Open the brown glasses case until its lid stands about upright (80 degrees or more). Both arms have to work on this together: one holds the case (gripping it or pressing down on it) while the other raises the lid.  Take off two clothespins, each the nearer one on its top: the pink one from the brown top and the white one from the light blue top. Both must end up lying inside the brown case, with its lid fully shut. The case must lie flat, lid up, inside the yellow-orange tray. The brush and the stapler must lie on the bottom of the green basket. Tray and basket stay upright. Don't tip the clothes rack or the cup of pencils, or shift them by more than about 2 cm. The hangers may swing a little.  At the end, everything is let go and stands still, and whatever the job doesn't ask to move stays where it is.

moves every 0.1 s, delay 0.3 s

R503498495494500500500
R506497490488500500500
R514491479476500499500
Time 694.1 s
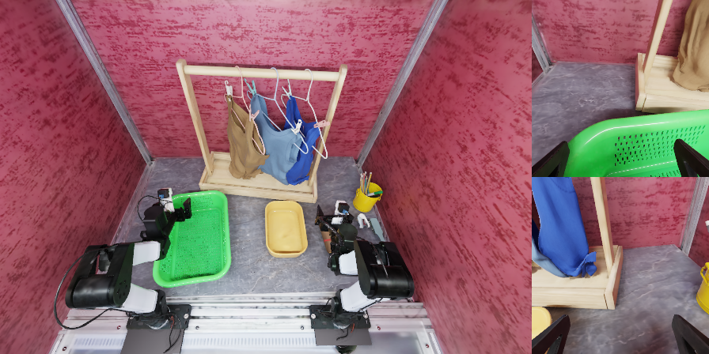C551 R573695371500513599600507499096 L415696377502527596600493500095

R519494471464499499500
R520506462451498499500
R519524452439497501500
R518531441431496502500
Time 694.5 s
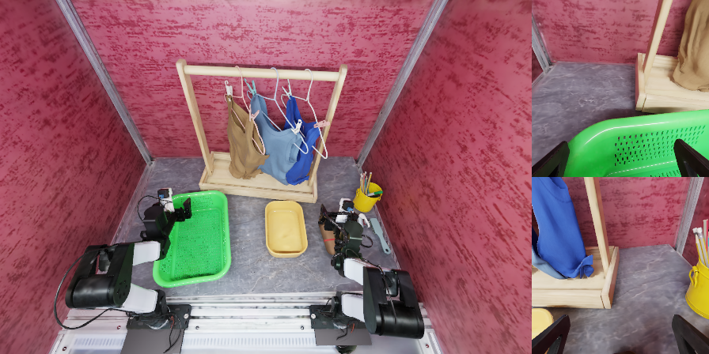C551 R575690369502517599600507497096 L415696377502527596600493500095

R519523432429496503500
R516514429433496503500
R512513429436496504500
R504516435447495505500
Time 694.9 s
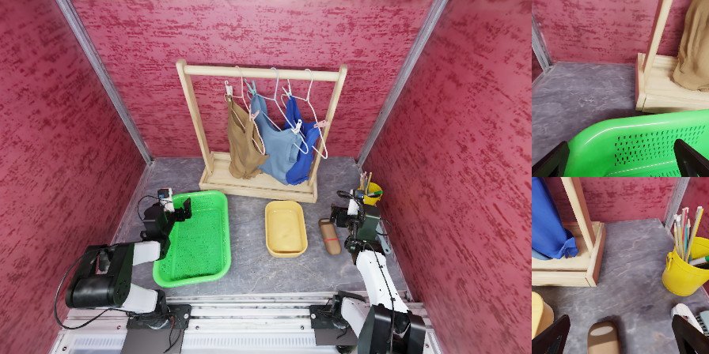C551 R585684364506550586600502492096 L415696377502527596600493500095

R498518444459496504500
R493518456473496504500
R494511470484497502500
R497503483492498501500
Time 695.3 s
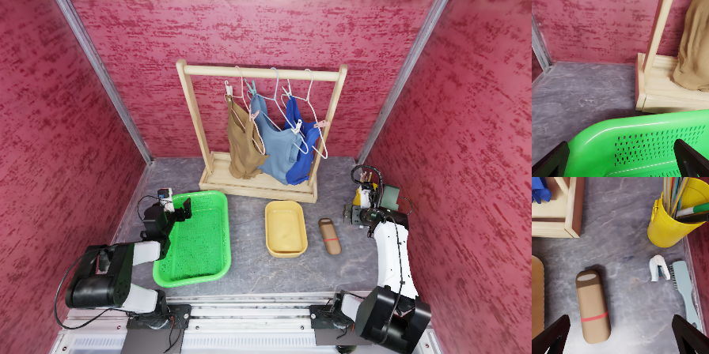C551 R592681354506582557600499492096 L415696377502527596600493500095

R498499491496499500500
R499498494
R500497495
R500497497
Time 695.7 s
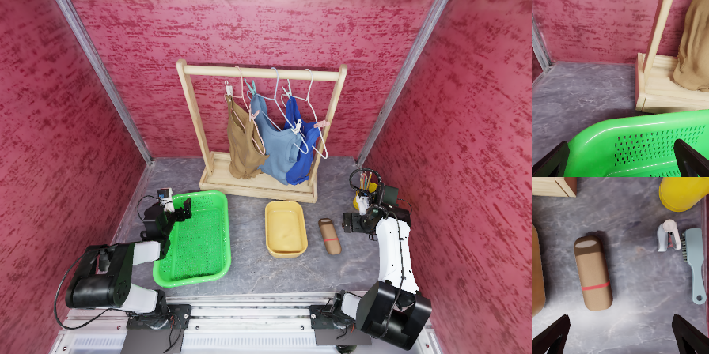C551 R590686345502592538600500495096 L415696377502527596600493500095

R500498498
hold
hold
hold
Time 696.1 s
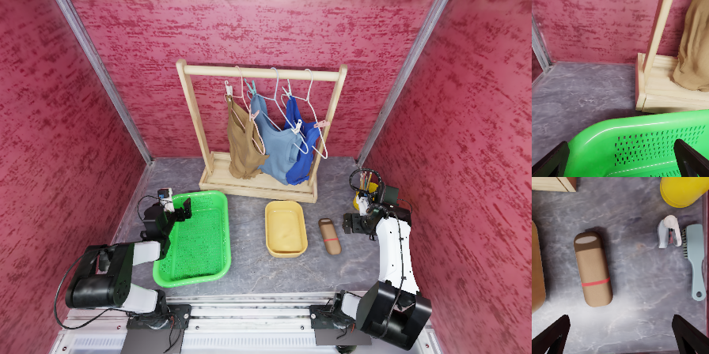C551 R590685343502593536600500496096 L415696377502527596600493500095

hold
R495507503496498500500
R490514507492497500500
R479531514484493500492
R469545519477491500492
R467549519474491500492
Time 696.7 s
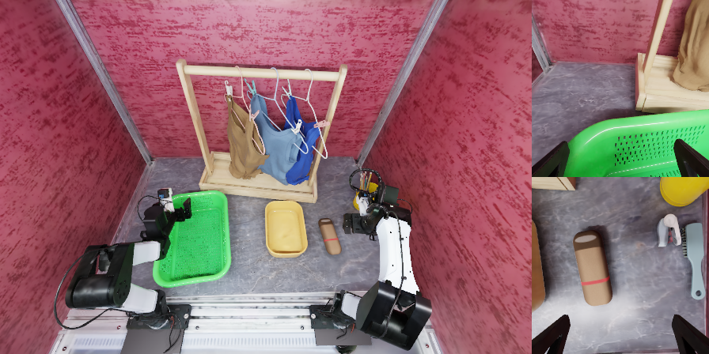C551 R590686343502594535600499496096 L415696377502527596600493500095

R470546516475493499500
R480532510482496498500
R486521505488498498500
R493511499492500499500
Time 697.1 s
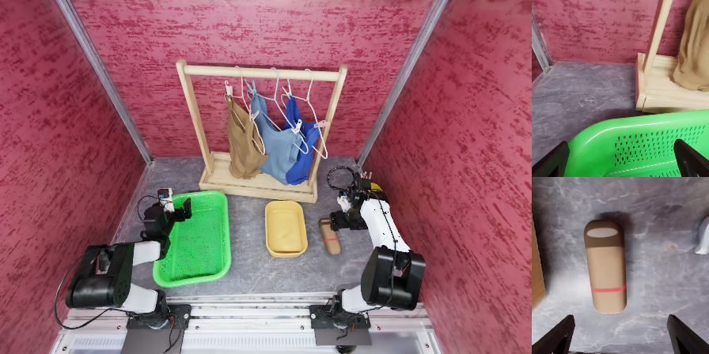C551 R580699350498599513600501510086 L415696377502527596600493500095

R496506497495501499500
R497505496496501499500
R496505495496501500500
R496505495496501500500
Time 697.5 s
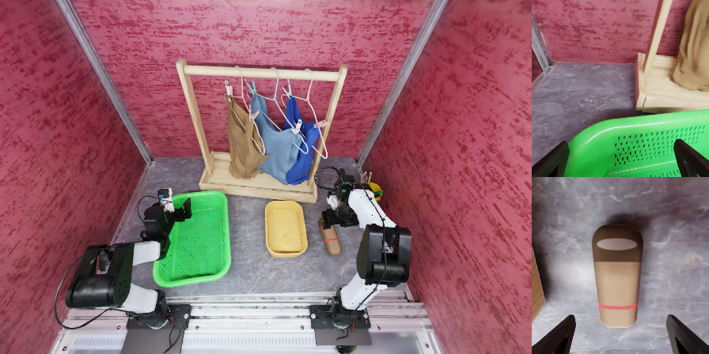C551 R577705353499600503599500514085 L415696377502527596600493500095

R496505495496501500500
R496505496496501500500
R498504497
R499502498
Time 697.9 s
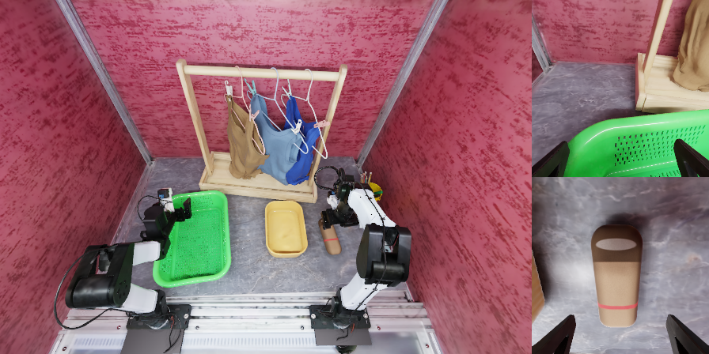C551 R576705353500600502599500513085 L415696377502527596600493500095

hold
hold
hold
hold
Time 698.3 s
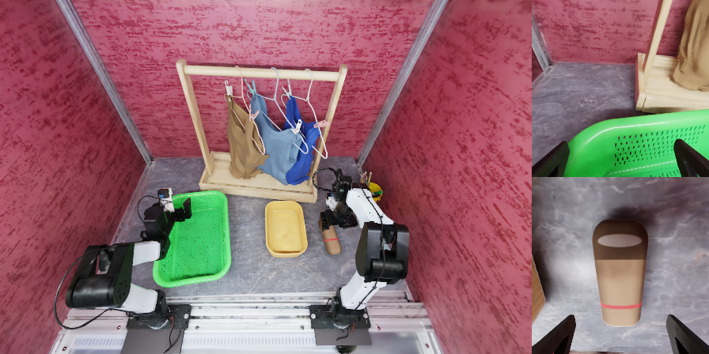C551 R576706352500600499599500512085 L415696377502527596600493500095

R501503496501499500494
R501508491501499500494
R501519488501499500495
R501527487
R502527494
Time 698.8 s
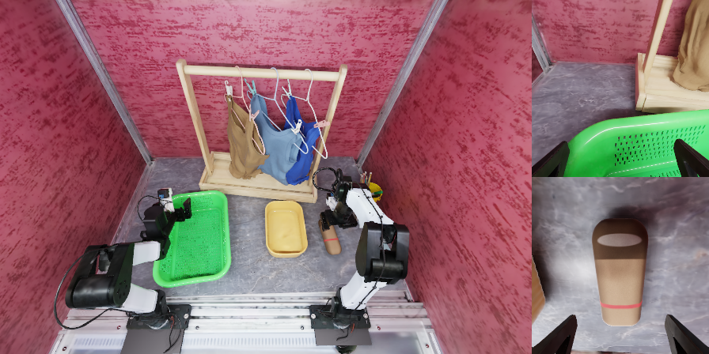C551 R576706352500600498599500512081 L415696377502527596600493500095

R502525501504499500500
R502518506505499500500
R502515505504499500500
R502511503
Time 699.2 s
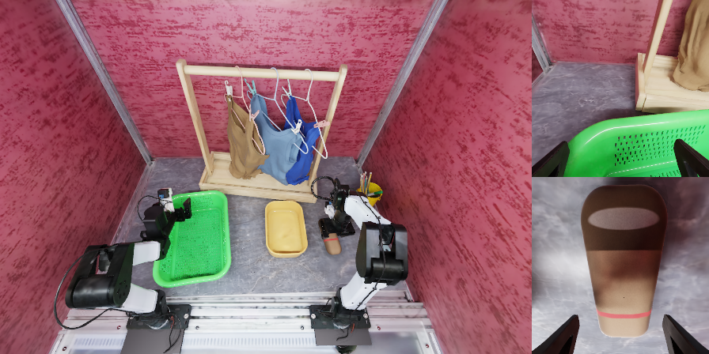C551 R575714347500600495599501512078 L415696377502527596600493500095

R501509500
R501507498
R501507497
R501506496
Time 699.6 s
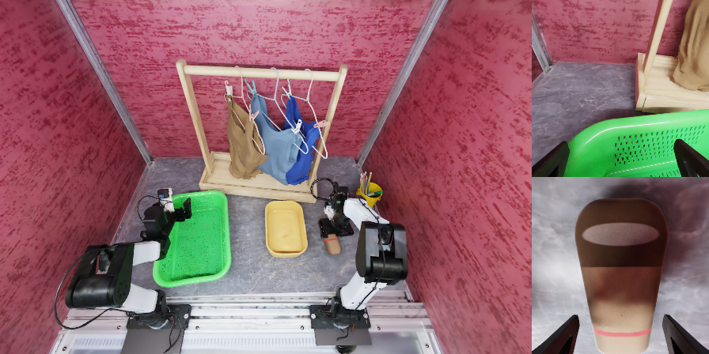C551 R576717349500600499599500512078 L415696377502527596600493500095

R501506496
R501505496
R501503498
hold
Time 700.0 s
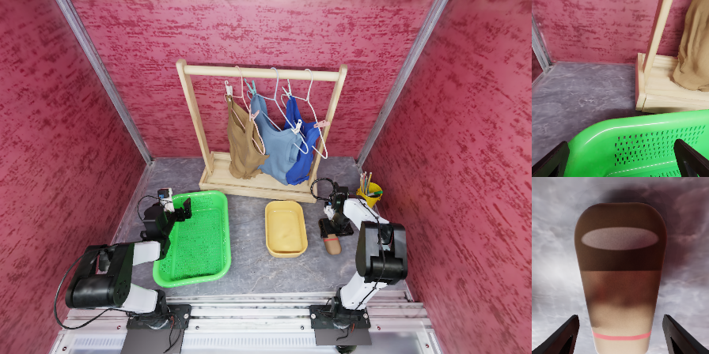C551 R576718349500600500599500512078 L415696377502527596600493500095

hold
hold
hold
hold
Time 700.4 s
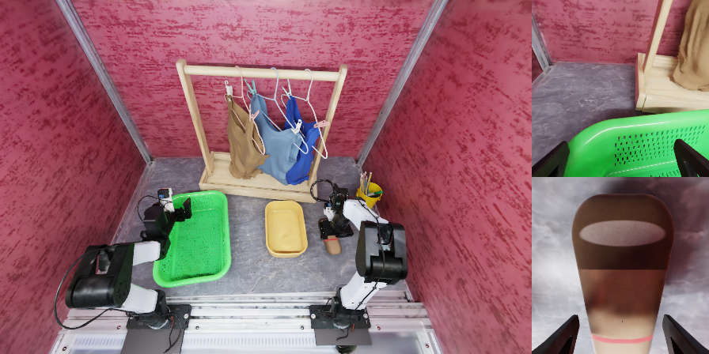C551 R576719348500600499599500513078 L415696377502527596600493500095

R500500500500500500473
R500500500500500500473
R500500500500500500486
R500500500500500500493
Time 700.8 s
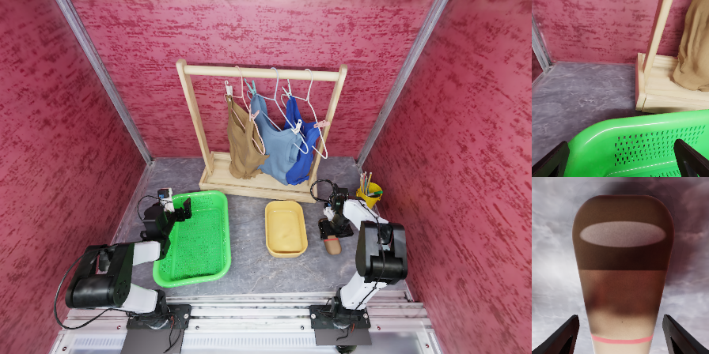C551 R576719348500600500599500513078 L415696377502527596600493500095

R500500500500500500493
R500500500500500500493
R499490498499502500490 L501490495
R497479497499503501490 L501480490
R494455494498507502490 L504458478
R490432494499511503490 L507443469501501500500
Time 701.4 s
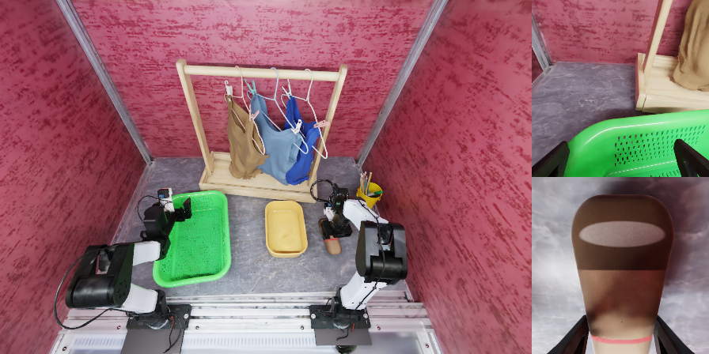C551 R576719348500600500599500514059 L415696377502528596600493500095

R477420490500520505490 L524447461502509500500
R463419481498527507490 L539459457502515501500
R445433470493534510490 L556487456501523502500
R435445466490540512490 L567503457501529503500
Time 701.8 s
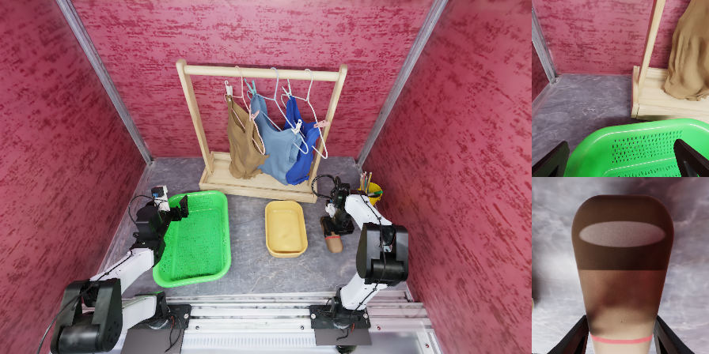C551 R576712348500600496600501510059 L416684372502523597600493500095

R429455470489543513490 L572513458503531504495
R426458478491544512490 L573512458506532504495
R424460488493543511490 L573503458511532503495
R423463495493542511490 L571494458514532502500
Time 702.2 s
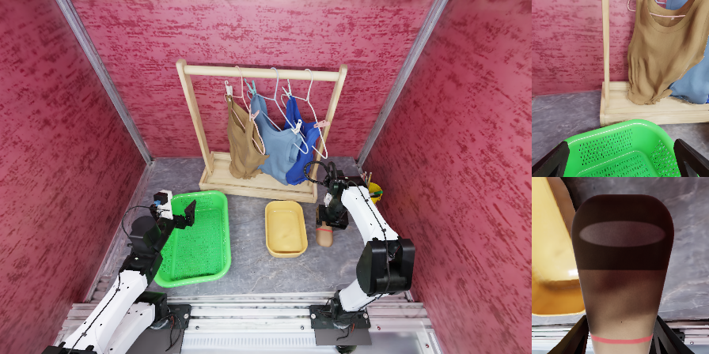C551 R559690344492600495598507481059 L434669357525512596597495476095

R423469502492541510490 L571486459517531501500
R424474506491539509490 L570482458519531500500
R430477507492536508490 L563484462518528500500
R437477507494533508490 L556484466518525499500
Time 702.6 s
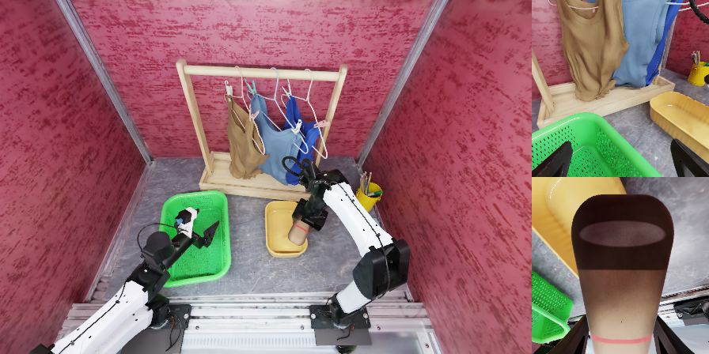C551 R535680341480598495585515450059 L458673344557508582582500443090

R454480505496527507490 L539482475516518497500
R467483505497521506490 L528481481514513496500
R482488504499514504490 L513480489511507496500
R490490503500509503490 L506480492509504496500
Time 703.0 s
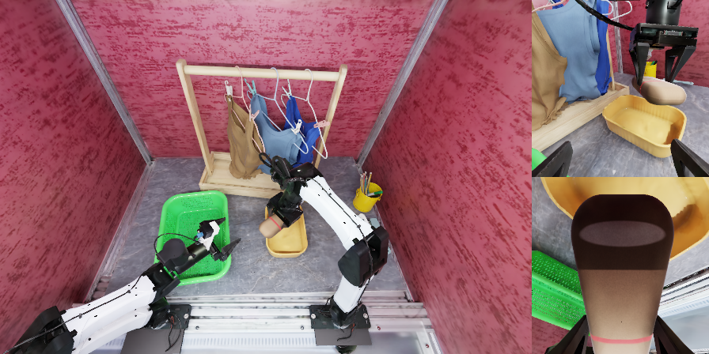C551 R513675342474596495566514427059 L479673332579502561560509421090

R494491502501505503490 L503485496506502497500
R494490501501503503490 L502488496505502497500
R494490501502502503490 L502489497504502497500
R494490501502501503490 L502490497504502498500
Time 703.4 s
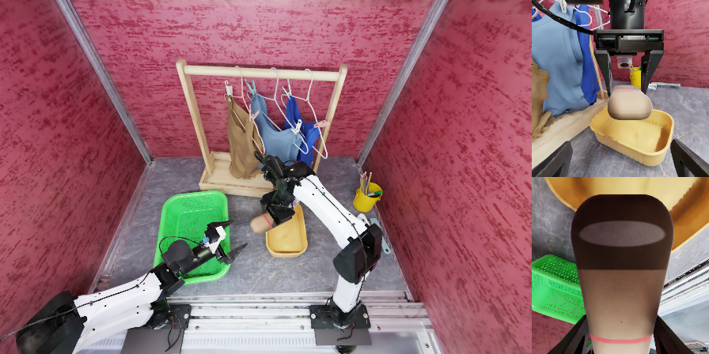C551 R509674343471596496556513418059 L484672330584498555555514417090

R495492501502501503490 L502493497503501499500
R497494500 L502495498
R498497500 L501496499
R499497499 L499496501
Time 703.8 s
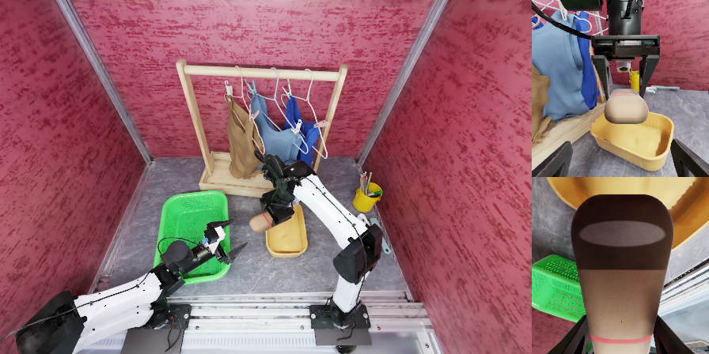C551 R508673344471596497554514417059 L484670329584495554554515417090

R500497499 L499496501
R500497500 L499497501
R501497500 L499498502
R501497500 L500499502
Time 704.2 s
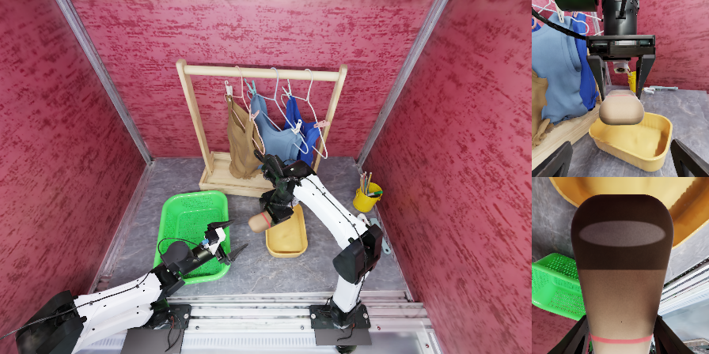C551 R507672343469595497554515417059 L485670328585495553553516417090

R501498500
R501497500
R501498500
R501498499
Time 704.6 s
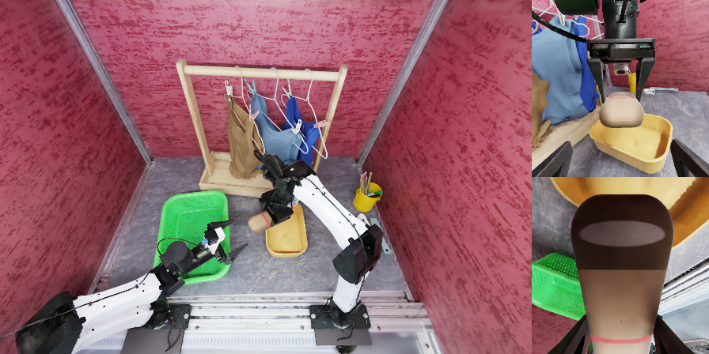C551 R507672343469595497554515417059 L485669328585494553553516417090

hold
hold
hold
hold
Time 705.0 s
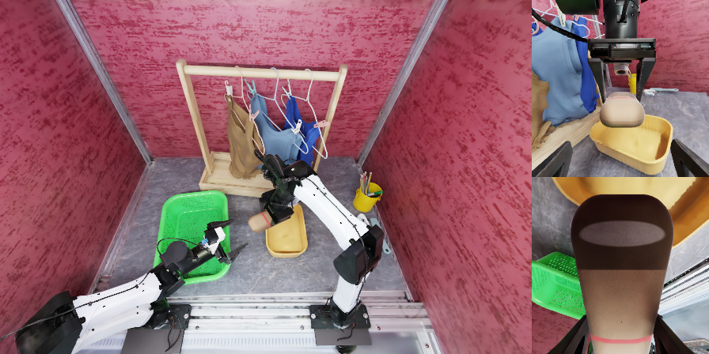C551 R507671343469595498553516417059 L485668328585493553553516417090

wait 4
L504502503
L508503506
L516504513500500499495
L522503518502500497495
L527501520503500496495
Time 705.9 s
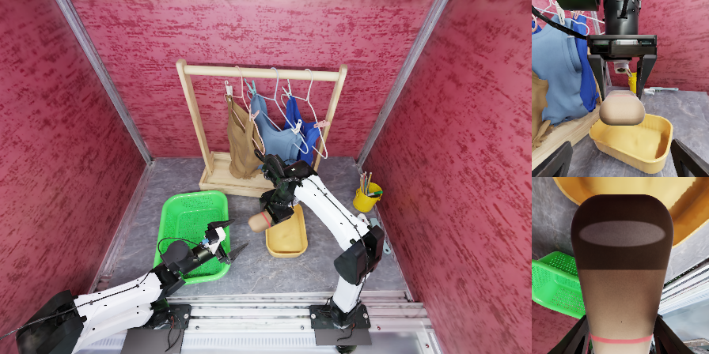C551 R507671343469595498553516417059 L485669329585495553553516417090

L528495519504500495500
L525489517505499494500
L523489515505499494500
L516493510504499495500
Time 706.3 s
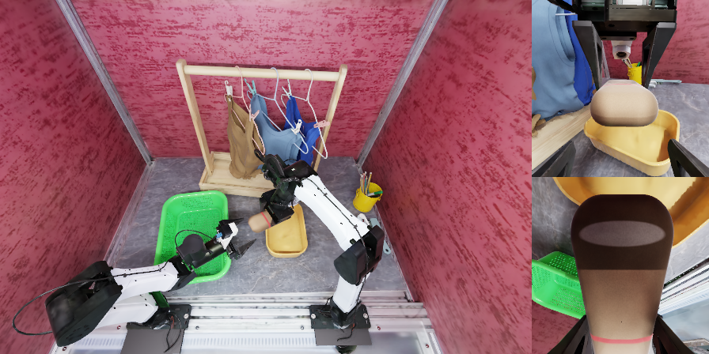C551 R507671343469595498553516417059 L493677335585500553552515416084

L510496507503499496500
L504495503502499497500
L502494501502499497500
L501495499
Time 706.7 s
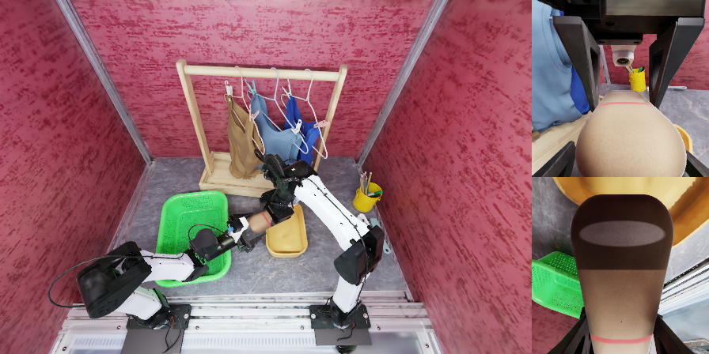C551 R507671343469595498553516417059 L500676341585496553553515417083

L501498499
hold
hold
hold
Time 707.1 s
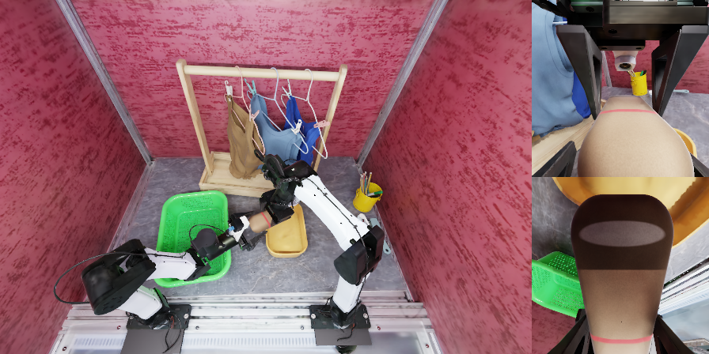C551 R507671343469595498553516417059 L501675341584494553554516417083

hold
hold
hold
hold
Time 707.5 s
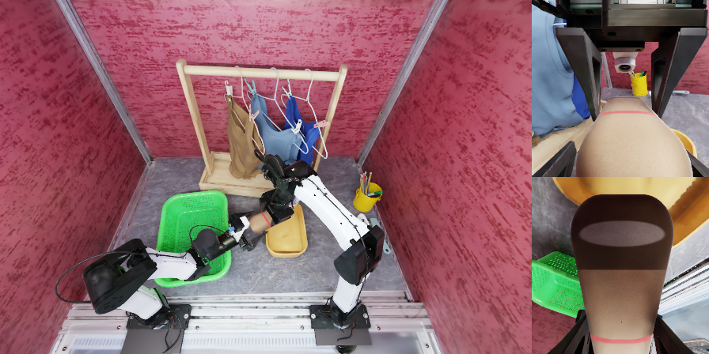C551 R507671343469595498553516417059 L501675341584493554554516417083

hold
L500500499500501501491
L500500499500501501491
L500499499500501501491
hold
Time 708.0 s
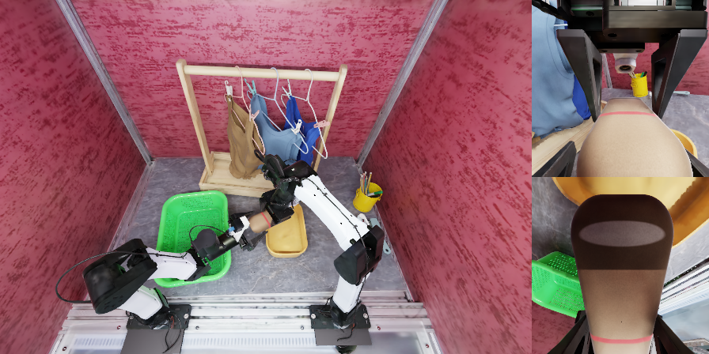C551 R507671343469595498553516417059 L501674341584493554554516417081

L500499500499500501477
L500499500500500501479
L499498501500499500489
R501501499 L499498501500499500490
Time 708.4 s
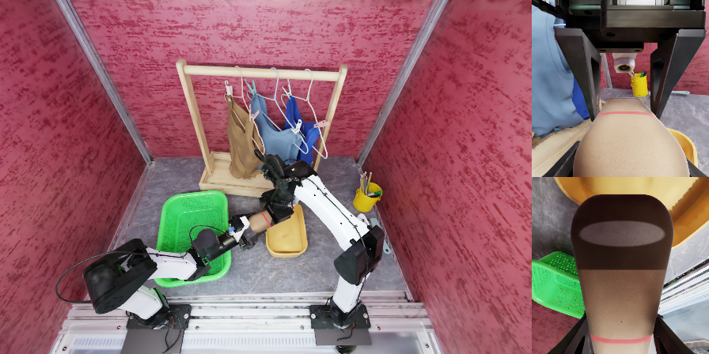C551 R507671343468595498553516417059 L501674341584493554554516417071

R501501499 L499498501500499500490
R501501499 L499498501500499500490
R502500499502501501490 L499499501
R503499498506502503490 L499499501499499499490
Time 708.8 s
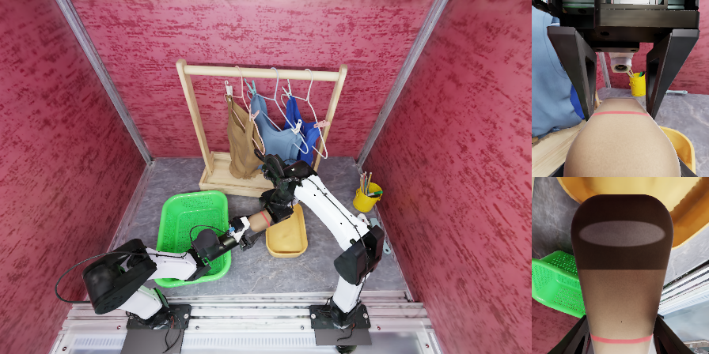C551 R507671344468595499553517417059 L502675341585493553553516417061

R504496497514505509490 L499499501497498497490
R504491497522507514490 L498498502496498495490
R503488499529509518490 L498497502495497494490
R502486501532509520490 L495496505494495492490
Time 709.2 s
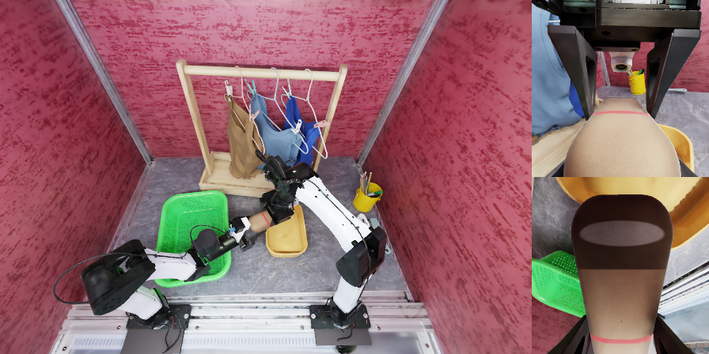C551 R507672343466594501552520417059 L502675340585495552552516416061

R501486502534509520490 L494497506493494491490
R500487502534509520490 L493497507492493491490
R500489502534509520490 L492498507491493490490
R500490501534509520490 L492498507491493490490
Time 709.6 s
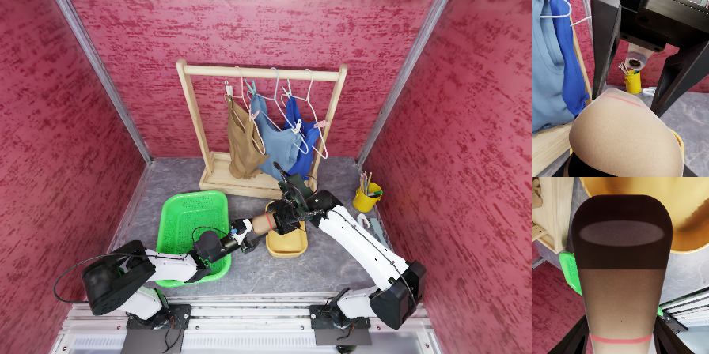C551 R510670340451582529535549420059 L503676338586496551551513415061

R500491501534509519490 L492499507491493490490
R500491500534509519490 L492498506492493490490
R500492500532509517490 L493497506492493490490
R500492499530508515490 L493496506493494490490
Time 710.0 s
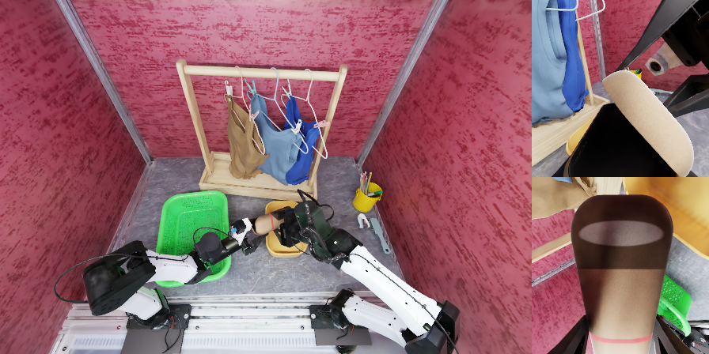C551 R512669338441559556515575436059 L504677338584496554554506416061

R500490500524507511490 L493495506495494491490
R499490501519505508490 L494495505496495492490
R499489501513502503490 L494494505498496493490
R498490501509501501490 L495494505500496494490
